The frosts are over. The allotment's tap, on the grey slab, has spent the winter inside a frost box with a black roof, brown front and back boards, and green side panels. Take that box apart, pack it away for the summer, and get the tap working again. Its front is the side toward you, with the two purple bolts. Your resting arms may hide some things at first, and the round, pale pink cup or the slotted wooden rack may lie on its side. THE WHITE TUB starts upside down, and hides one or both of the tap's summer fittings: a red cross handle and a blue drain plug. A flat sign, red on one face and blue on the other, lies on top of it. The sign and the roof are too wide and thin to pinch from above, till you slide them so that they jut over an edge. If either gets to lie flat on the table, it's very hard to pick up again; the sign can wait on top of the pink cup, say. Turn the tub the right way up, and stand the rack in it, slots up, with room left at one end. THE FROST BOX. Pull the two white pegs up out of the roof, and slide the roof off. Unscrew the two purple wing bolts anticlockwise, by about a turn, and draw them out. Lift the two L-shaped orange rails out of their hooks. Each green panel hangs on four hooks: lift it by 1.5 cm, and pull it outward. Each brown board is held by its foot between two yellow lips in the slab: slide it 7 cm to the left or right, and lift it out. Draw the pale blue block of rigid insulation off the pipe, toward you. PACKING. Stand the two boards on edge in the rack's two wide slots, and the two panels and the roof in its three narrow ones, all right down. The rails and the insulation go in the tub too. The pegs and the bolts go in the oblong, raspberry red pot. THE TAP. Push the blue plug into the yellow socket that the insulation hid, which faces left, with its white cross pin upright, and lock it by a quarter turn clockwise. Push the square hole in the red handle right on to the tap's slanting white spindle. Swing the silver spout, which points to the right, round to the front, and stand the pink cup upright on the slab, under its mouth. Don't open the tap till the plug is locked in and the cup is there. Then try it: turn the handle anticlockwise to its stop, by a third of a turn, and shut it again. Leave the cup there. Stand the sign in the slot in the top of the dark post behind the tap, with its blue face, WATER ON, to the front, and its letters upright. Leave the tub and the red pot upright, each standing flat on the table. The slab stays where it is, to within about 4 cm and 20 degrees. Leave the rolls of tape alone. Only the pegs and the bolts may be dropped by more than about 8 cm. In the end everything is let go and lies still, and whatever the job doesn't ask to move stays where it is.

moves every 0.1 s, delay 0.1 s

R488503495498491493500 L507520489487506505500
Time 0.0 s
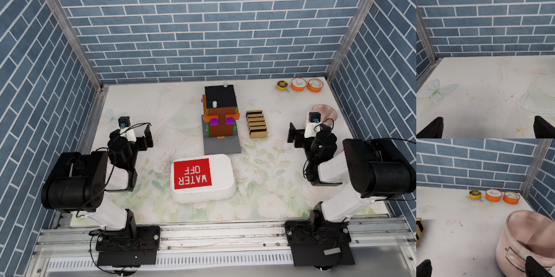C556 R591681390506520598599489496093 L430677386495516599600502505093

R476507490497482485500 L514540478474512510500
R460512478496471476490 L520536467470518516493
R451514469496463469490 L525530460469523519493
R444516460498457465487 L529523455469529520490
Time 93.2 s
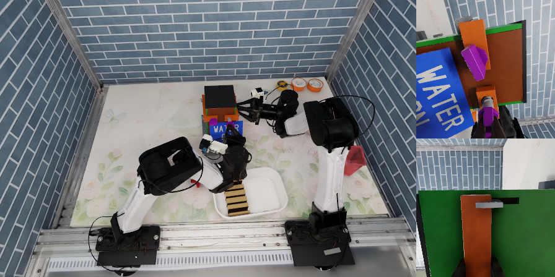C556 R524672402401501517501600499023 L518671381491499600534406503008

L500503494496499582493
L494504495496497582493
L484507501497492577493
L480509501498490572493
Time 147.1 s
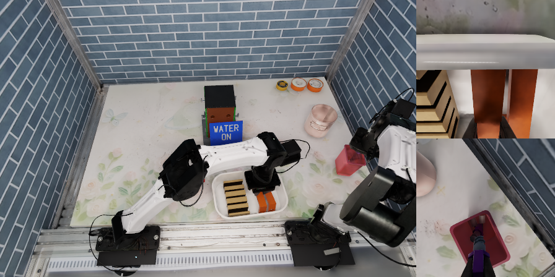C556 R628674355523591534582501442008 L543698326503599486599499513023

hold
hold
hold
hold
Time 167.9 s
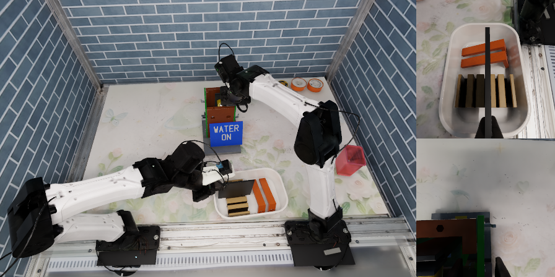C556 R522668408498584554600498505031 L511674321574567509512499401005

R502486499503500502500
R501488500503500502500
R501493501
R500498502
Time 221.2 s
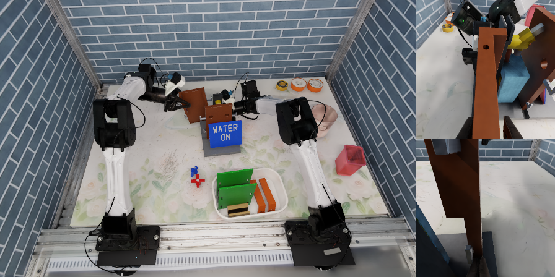C556 R501699417404527493493502600000 L480675413593537506509494401032

L494478500510500494500
L498479501509501496500
L500480502507501498500
L500482501506501499500
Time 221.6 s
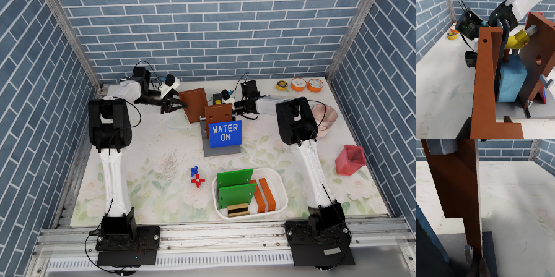C556 R501699417404527493493502600000 L478674412595530508509498400032

L499483501505500499500
L499483501505500499500
L499484501505500499500
L499488501504500500500
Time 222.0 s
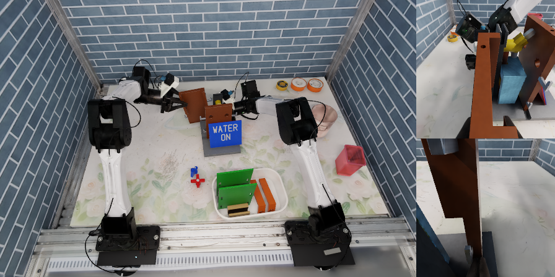C556 R501699417404527493493502600000 L478671412595529509509501400032

L499494501
hold
L499501501
L499501501
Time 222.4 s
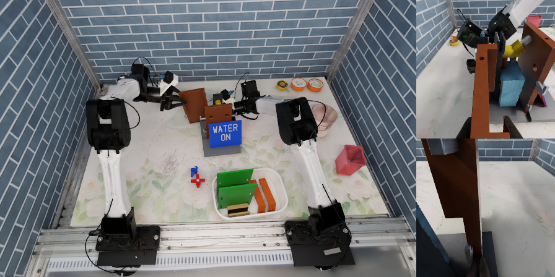C556 R501699417404527493493502600000 L478669413595529509509503400032

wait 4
L500502501
L500502500
L500502500
L500503500
L500503500
L500503500
L500503500
L500503500
L500503500
L500503500499500500469
L500502500499500500469
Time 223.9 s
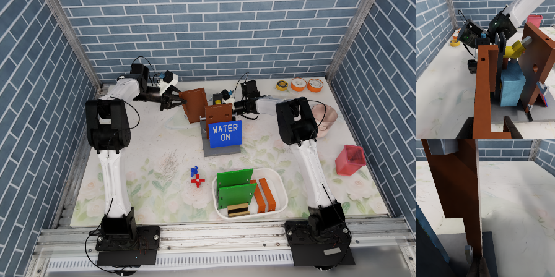C556 R501699417404527493493502600000 L478669412595529509509502400024

L500502501501500500477
L500502502502500500477
L500502502502500500478
L499495501501500500490
L498488499
L497483500
L497479501
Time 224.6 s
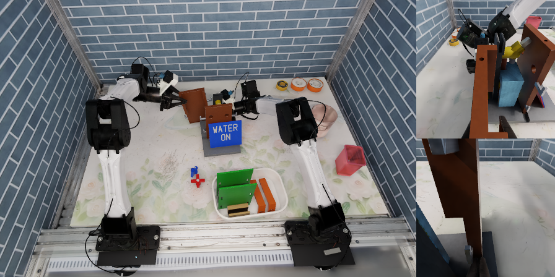C556 R501699417404527493493502600000 L478669412595529509509501400024

L497479501
L495481501
L494481500503500497490
L494481500503500497490
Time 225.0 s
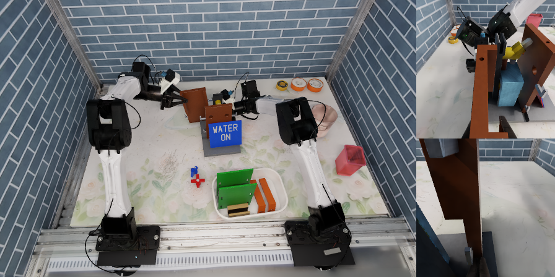C556 R501699417404527493493502600000 L478668412594532508509500400024

L494482500503500497490
L494482500503500497490
L494482500503500497490
L494482501503500497490
L496487501503499498490
L497492502502498499490
L498496500
L499500498500498500490
L500498498
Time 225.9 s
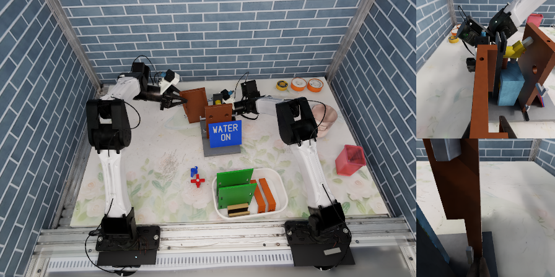C556 R501699417404527493493502600000 L478669412594532509510500400024

L501498499
L501498499
L501498498
L501498498
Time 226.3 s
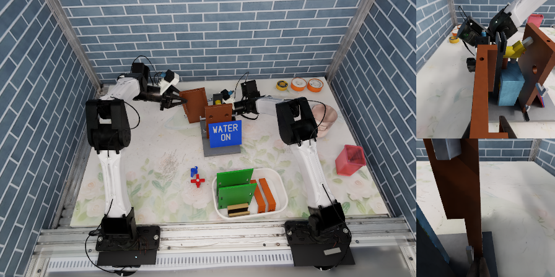C556 R501699417404527493493502600000 L478669412594531510510500401024

L501498498
L501498499
L501498499
L501498499
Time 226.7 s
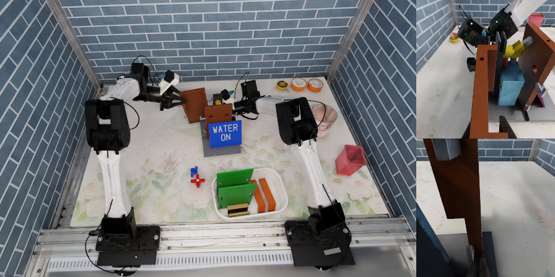C556 R501699417404527493493502600000 L478669412594532510511500401024

L501498499
L501498499
L501498499
L501498499
L501498499
L501498499
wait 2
L500497499
L500495499
L500493498499500499490
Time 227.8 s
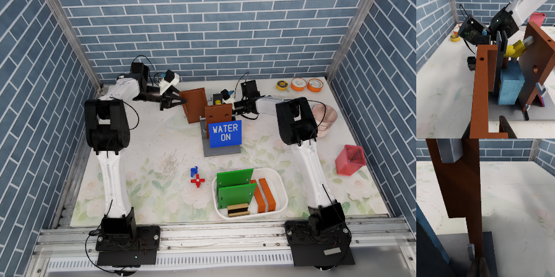C556 R501699417404527493493502600000 L478669412594533511512500401024

L501491498
L501487498
L501484499
L501482500500501498490
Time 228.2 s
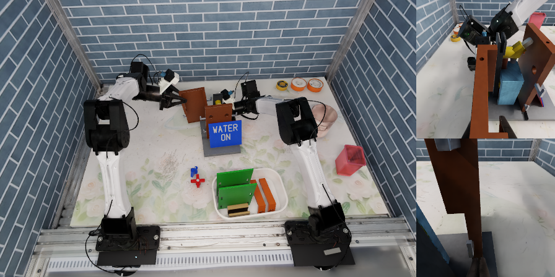C556 R501699417404527493493502600000 L477667412594533511512500401024

L501481501
L501485500
L501490499
L502494498
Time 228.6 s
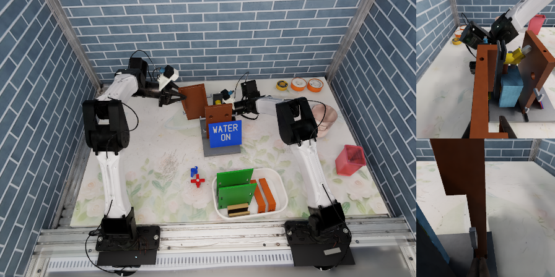C556 R501699417404527493493502600000 L477663412594533511512501401024

L502495498
L502495499
L501495499
L501495499
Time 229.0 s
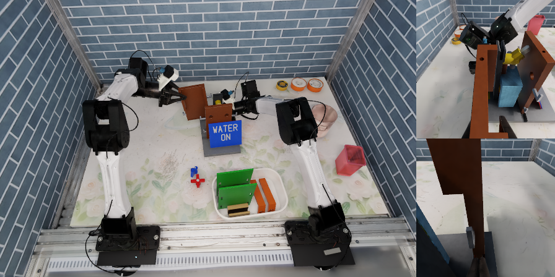C556 R501699417404527493493502600000 L477663412594533511512501401024

L501496500
L502497499
L501498499
hold
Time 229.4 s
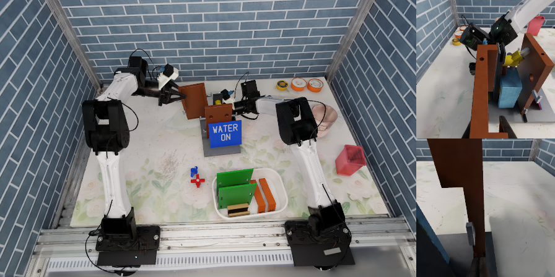C556 R501699417404527493493502600000 L478662412594533511512501401024

hold
hold
hold
hold
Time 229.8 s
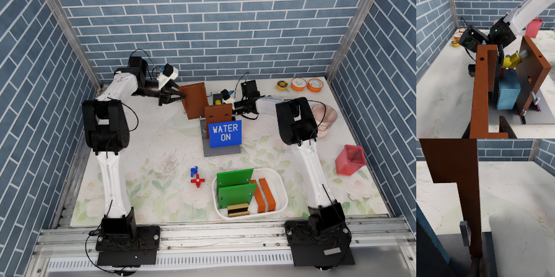C556 R501699417404527493493502600000 L478662412594532510511500401024

L500502501
L500502501
R511503494497498499500 L489501493497501503490
R523505487493497498500 L478501486493501506490
R543501488493497498500 L465490493500500507490
R562495493494499499500 L456487502506498508490
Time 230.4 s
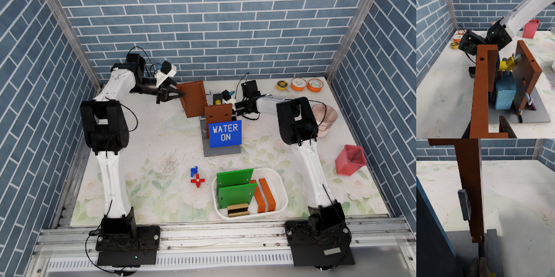C556 R505700415404528489490505599000 L474655411594533510510503401024

R571487500499500500500 L466472498513498508490
R571486500502500501500 L481459489517499508490
R558492488499498502514 L496447475517500509490
R546504475493497502507 L505428466520501510490
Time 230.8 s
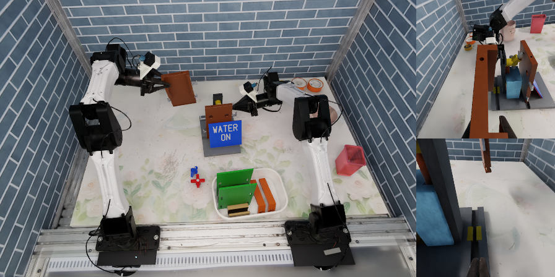C556 R530689423404527497495493600003 L464644411592535518512518402024

R528516453480496502513 L512422455519502512490
R513518438472495503508 L519427448515502513490
R501511427469496503514 L527451438504501514490
R497498425471497503508 L531471433494499515490
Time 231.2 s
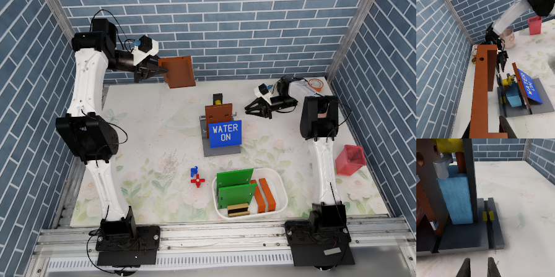C556 R538695409404525489492512599020 L471615395590537522506540409024

R495481438481498502506 L532486430488496515490
R494470456491499502500 L532493431485494515490
R493475470495499502500 L530497433484490513490
R494485476495499502500 L530496437486488511490
